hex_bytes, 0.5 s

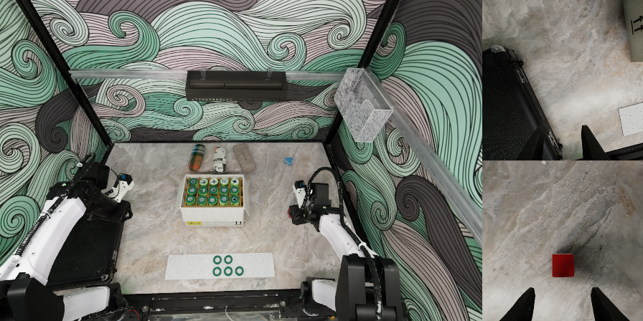R 237 790 420, -11 85 52, 97 -1 23, 54. L -374 705 356, 7 96 26, 97 -1 -23, 34. Camera 865, 2 76 65, 100 -2 0

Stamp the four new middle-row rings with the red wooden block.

78080298C82077F81B66E800800800800800800A19
